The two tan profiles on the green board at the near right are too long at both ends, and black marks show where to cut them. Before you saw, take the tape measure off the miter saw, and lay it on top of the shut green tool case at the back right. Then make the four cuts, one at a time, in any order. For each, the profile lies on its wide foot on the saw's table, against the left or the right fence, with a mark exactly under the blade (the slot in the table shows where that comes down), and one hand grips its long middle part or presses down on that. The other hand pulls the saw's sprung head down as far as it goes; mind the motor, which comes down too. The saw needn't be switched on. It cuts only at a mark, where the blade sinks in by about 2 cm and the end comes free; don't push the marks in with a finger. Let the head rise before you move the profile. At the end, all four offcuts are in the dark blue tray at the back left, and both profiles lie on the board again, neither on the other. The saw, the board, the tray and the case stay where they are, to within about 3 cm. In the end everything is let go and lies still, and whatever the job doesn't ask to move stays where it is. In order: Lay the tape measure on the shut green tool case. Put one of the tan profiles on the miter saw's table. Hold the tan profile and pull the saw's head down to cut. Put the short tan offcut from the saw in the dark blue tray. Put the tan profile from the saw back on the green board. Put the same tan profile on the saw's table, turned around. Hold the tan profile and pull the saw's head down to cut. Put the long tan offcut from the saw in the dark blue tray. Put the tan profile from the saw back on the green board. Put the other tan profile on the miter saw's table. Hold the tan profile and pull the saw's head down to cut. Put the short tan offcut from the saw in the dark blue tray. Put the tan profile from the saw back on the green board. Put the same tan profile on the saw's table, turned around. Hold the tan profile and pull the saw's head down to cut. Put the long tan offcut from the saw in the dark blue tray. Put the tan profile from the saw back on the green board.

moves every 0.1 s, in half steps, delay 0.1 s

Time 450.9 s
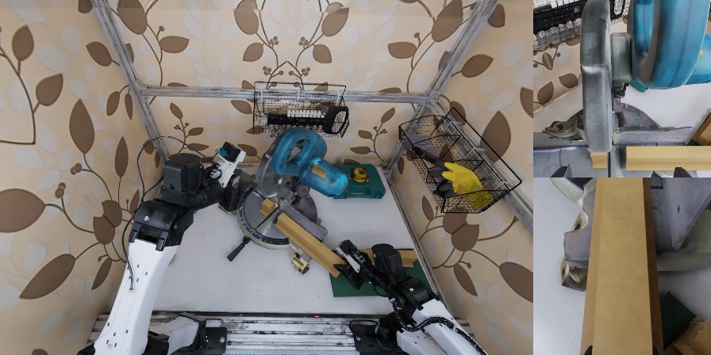C550 R565702325446566553570500571030 L490618347566537565571499429060

R484464511512496510490 L493498477502510501500
R487466513512496510490 L496496476504508500500
R488466516513498509490 L501490479506508499500
R490468515512498508490 L503486481507506497500
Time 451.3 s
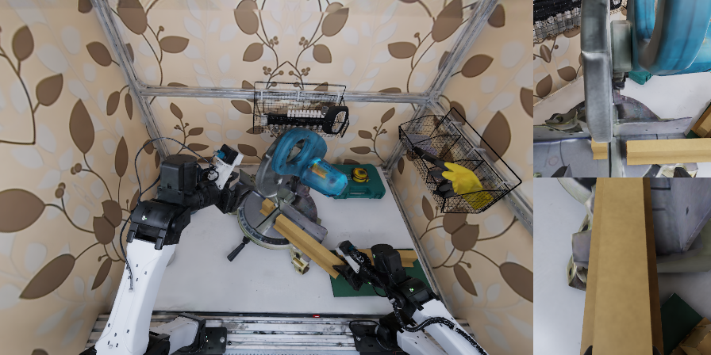C550 R563701324444565551569502573030 L489620346566540563569499428060

R494472517513500506490 L503486481505506496500
R496480514511500505490 L502484482505506496500
R498488511508500503490 L502484482505504496500
R501496506 L502486482507504497500
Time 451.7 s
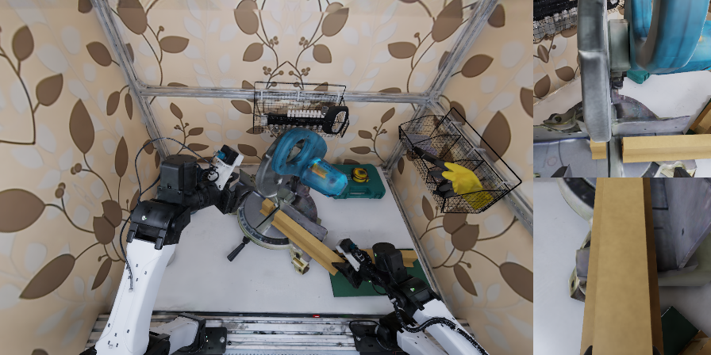C550 R562698326442561554568500573030 L489620346567539563569499427060

L501486487507502497500
L503490492
L503494502
R501504498 L503500507
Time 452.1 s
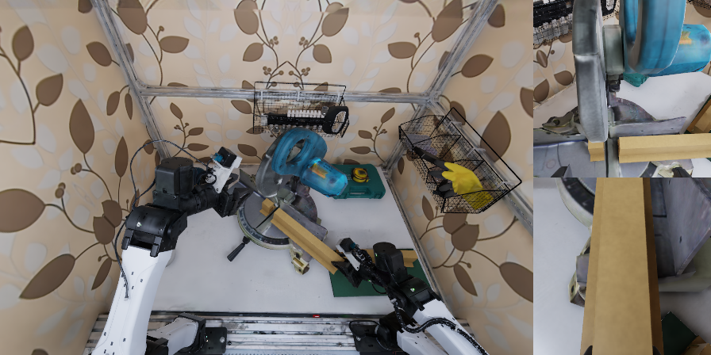C550 R562697326441560554568500574030 L488618343568537563568500427060

R501504498 L501500506
R501504498 L502502504
R501504498
R501504498
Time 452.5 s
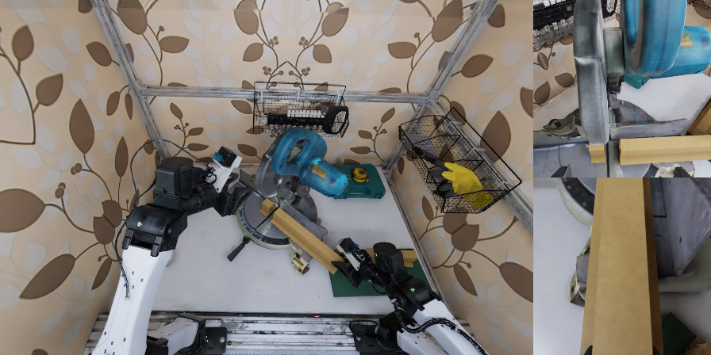C550 R562697326441560554568500574030 L489618344568536563568500427060

R503504499
R503504499
R497508491 L499522509496498500500
R492510483497500498490 L498542518494496498500
R488516474496502495490 L497566524492494497509
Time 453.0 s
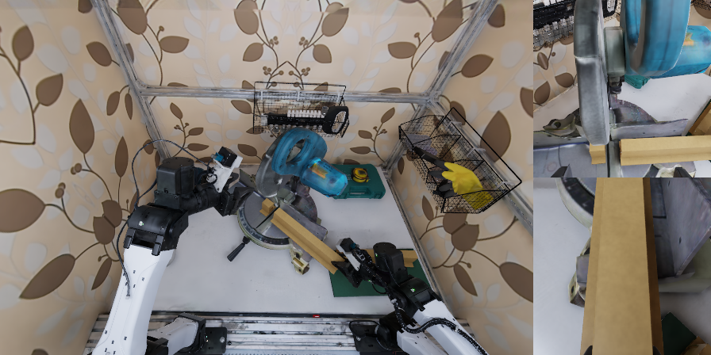C550 R562696326441560555568499574030 L489621345568537563568499427060

R487526465492504495490 L497568527495494497509
R491534466488508492490 L494560527498492496505
R504534479488512492490 L492552531500490496505
R514530493490514494490 L490554534503490495505
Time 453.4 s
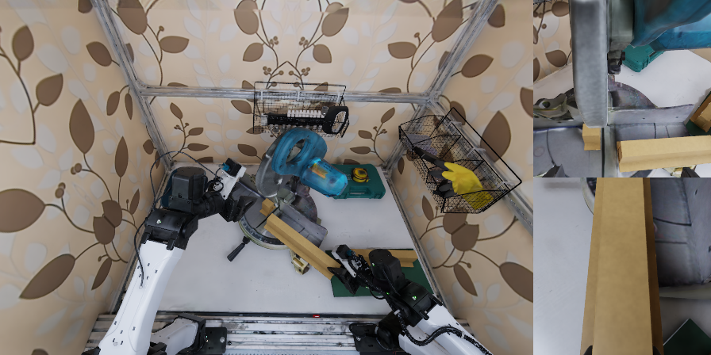C550 R557696320439559552564498577030 L490637349567543560569493428070

R518526502492514495490 L489554536503488495500
R515522503493510496490 L489556536502488497506
R512522500493508496490 L491554537502488497506
R510520499493508496490 L490554538502488497500
